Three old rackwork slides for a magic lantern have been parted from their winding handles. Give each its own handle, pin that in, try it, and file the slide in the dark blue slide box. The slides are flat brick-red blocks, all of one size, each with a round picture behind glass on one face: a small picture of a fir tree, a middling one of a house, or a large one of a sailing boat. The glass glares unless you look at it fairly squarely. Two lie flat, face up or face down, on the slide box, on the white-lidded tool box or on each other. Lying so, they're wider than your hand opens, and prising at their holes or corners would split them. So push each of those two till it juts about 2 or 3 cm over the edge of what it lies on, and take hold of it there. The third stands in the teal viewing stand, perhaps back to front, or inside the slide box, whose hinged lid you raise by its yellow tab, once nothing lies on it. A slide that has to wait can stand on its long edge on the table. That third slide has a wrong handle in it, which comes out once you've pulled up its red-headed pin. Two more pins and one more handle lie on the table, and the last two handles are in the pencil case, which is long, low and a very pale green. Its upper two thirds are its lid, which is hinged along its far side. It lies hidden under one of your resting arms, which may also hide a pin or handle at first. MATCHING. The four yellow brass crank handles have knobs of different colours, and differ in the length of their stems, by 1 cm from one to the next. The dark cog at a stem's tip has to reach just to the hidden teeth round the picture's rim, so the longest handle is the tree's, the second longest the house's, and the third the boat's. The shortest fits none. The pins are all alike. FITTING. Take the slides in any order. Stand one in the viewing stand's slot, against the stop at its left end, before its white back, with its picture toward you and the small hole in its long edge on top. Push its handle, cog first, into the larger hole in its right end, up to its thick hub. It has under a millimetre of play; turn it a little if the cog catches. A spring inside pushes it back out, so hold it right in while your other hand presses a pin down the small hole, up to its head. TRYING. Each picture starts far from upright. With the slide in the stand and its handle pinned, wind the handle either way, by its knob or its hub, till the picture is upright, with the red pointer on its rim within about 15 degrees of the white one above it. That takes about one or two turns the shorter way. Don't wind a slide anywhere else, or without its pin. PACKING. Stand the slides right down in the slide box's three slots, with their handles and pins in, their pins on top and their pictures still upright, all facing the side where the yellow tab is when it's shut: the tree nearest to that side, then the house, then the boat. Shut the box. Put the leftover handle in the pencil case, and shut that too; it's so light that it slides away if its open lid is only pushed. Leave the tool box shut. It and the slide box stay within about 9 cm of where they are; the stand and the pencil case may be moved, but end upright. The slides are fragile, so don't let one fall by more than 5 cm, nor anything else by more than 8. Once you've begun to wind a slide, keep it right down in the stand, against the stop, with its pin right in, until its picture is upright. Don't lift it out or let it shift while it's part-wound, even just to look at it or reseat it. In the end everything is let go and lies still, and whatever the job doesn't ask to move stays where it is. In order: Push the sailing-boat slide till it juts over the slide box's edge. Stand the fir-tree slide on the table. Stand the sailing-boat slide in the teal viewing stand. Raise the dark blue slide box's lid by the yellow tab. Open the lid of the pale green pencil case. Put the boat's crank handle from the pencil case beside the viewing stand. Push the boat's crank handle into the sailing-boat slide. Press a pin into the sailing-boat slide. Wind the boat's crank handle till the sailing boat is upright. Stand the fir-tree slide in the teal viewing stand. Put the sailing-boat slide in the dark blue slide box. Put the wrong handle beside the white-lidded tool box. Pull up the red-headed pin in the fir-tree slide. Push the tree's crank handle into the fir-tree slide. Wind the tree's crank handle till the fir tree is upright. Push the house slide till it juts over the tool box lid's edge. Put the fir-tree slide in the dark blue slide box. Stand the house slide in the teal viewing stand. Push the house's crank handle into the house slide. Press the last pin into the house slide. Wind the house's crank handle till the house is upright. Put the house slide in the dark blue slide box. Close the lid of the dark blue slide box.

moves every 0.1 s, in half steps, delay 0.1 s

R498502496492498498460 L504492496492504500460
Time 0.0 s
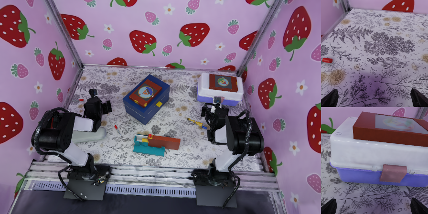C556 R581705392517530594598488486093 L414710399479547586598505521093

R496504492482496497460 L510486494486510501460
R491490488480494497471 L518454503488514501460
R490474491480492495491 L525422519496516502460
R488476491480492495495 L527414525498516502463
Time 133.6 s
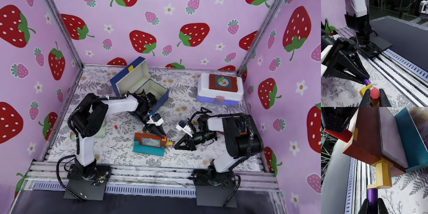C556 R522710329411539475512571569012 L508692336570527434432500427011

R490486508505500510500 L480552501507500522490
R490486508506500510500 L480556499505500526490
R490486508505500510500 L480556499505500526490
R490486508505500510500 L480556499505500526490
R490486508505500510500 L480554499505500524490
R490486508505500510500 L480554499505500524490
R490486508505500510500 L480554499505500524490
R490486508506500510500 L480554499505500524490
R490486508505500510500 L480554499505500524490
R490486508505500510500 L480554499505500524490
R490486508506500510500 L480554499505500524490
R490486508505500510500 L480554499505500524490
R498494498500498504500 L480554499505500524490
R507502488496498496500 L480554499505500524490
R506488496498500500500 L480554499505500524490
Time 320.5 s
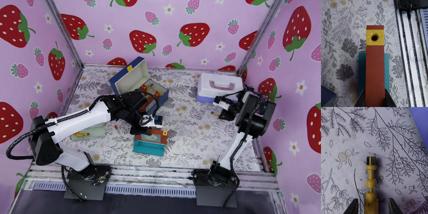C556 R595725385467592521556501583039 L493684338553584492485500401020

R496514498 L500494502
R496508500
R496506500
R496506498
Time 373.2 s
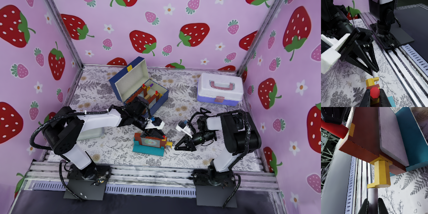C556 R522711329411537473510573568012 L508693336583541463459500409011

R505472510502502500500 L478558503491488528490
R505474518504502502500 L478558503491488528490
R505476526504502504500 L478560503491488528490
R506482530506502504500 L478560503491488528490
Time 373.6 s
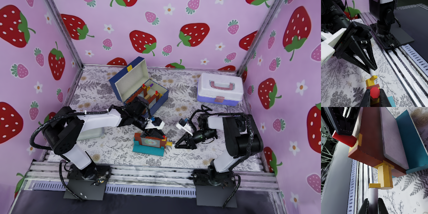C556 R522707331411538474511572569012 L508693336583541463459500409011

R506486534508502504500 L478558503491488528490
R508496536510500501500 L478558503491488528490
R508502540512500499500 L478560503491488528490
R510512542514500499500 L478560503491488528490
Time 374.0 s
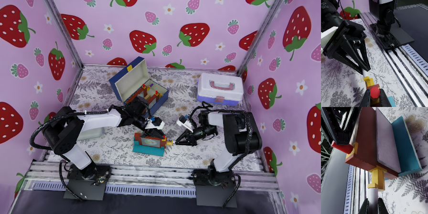C556 R523707335412540475511570571012 L508693336583541463459500409011

R512518541516500497500 L478560503491488528490
R512528535514500497500 L476560503491488528490
R512534529510500495500 L478558503491488528490
R507534516506502496500 L478558503491488528490
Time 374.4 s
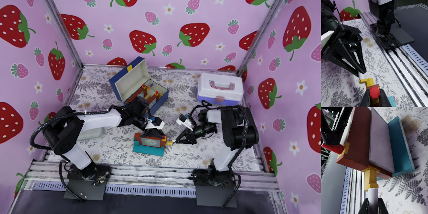C556 R523709337412540474510570571012 L508693336583541463459500409011

R500534506502500498500 L476560503491488528490
R500532496502500496500 L476560503491488528490
R499536488498498496500 L478560501491488528490
R501530480 L476560503491488528490
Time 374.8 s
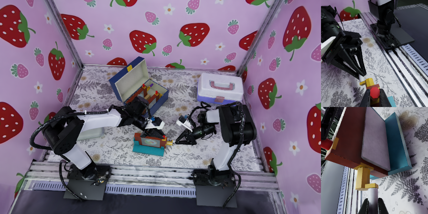C556 R523712337412540474510570571012 L508693336583541463459500409011

R501528474496498494500 L476558503491488528490
R500522466494498494500 L476558503491488528490
R498514462492498494500 L478560503491488528490
R498502458490500497500 L478558503491488528490
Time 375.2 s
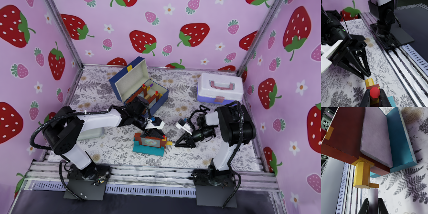C556 R523715334412539473510572569012 L508693336583541463459500409011

R498494456488500497500 L476560503491488528490
R498486460486500499500 L476560503491488528490
R496480462484500501500 L478560501491488528490
R497474472490500501500 L478560503491488528490
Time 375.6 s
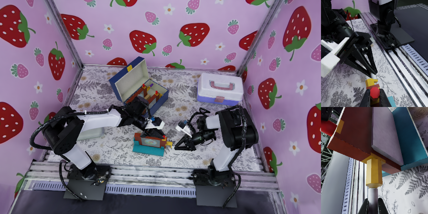C556 R522713330411537473510573567012 L508693336583541463459500409011

R497468480494500502500 L478560503491488528490
R501470490498500500500 L478558503491488528490
R504472500502500500500 L476560503491488528490
R505474510502502500500 L476560503491488528490
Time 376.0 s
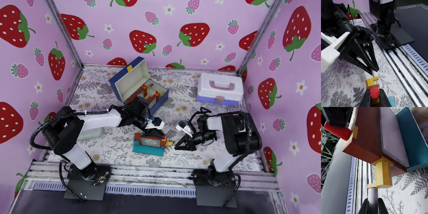C556 R522710329411538474510572568012 L508693336583541463459500409011

R505472516502502502500 L478560503491488528490
R505478524504502502500 L478558503491488528490
R506480530506502504500 L478560503491488528490
R506488532508502504500 L478560503491488528490
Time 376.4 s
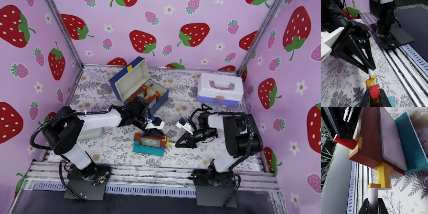C556 R522707332411539474511571569012 L508693336583541463459500409011

R508492534508502504500 L478558503491488528490
R505494526506502504500 L478558503491488528490
R505496526506502502500 L478558503491488528490
R505498526506502502500 L478560503491488528490
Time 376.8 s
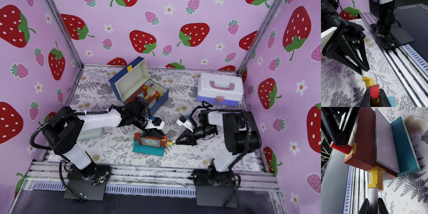C556 R523707335412540475511570571012 L508693336583541463459500409011

R505498518 L476560503491488528490
R503498512504500502500 L478560503491488528490
R502498504502500500500 L478558501491488528490
R500500498500500500500 L478558501491488528490
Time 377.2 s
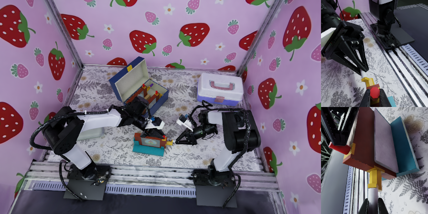C556 R523707335412540474511570571012 L508693336583541463459500409011

R500500494498500500500 L478558503491488528490
R502500494 L476560501491488528490
R502500496 L476560501491488528490
R502500496 L478560501491488528490
R502500496 L476560501491488528490
R502500496 L478558503491488528490
R502500496 L478558501491488528490
R502500496 L476558503491488528490
R502500496 L476558503491488528490
R502500496 L478558501491488528490
L478560503491488528490
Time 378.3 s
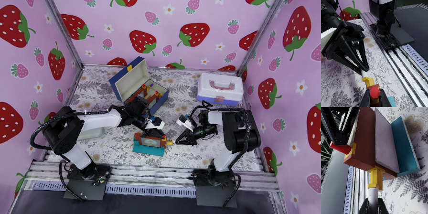C556 R523707335412539474511570570012 L508693336583541463459500409011

L478558501491488528490
L476558503491488528490
L478558503491488528490
L478560501491488528490
R500502500498498498525 L482546501493492522490
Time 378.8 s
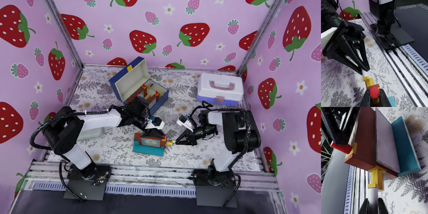C556 R523707335412539474511570570012 L508693336583541463459500409011

R500502500498498498525 L488534499495494516490
R502502500498500498515 L492524498497496510490
L496514498496498506490
L498508500498498504490
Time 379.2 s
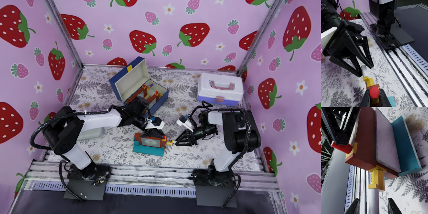C556 R523707334412539474511571570036 L508693336583541463459501409011

L500502500500500502490
R516496499504494498500 L500504500500500502524
R532490498506490500500 L500504500500500502524
R551482509504496498500 L500504500500500502518
R561480515498500498500
R563472511499508488516
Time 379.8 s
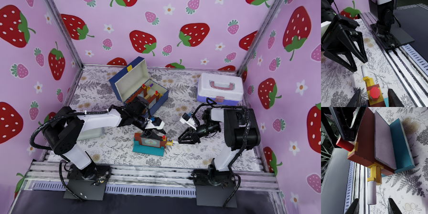C556 R528705337411539476511570571036 L508693336583541463459501409034

R560468507503512480516
R554460503508514468509 L492488500
R551452511512516459500 L482472501498502504500
R545450518512518453500 L476456505
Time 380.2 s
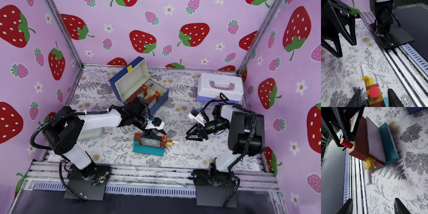C556 R537699341413548486523564574052 L507693336583542462459499409034

R543452522508520452500 L475436513500498502500
R537456524508524454500 L477422511502496502510
R535458528510526453500 L476418509502494504510
R530460531514528457500 L474432505505488516506
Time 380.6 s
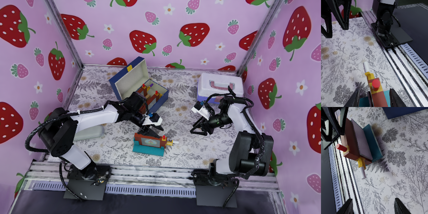C556 R542689346425566500543548576053 L504687339582544464460499408041

R526460537520530459500 L468448504505480528500
R524462545526534463500 L462470502508476540500
R525462555532538466500 L460484500508474546500
R523462563537540474500 L458504498509474550500
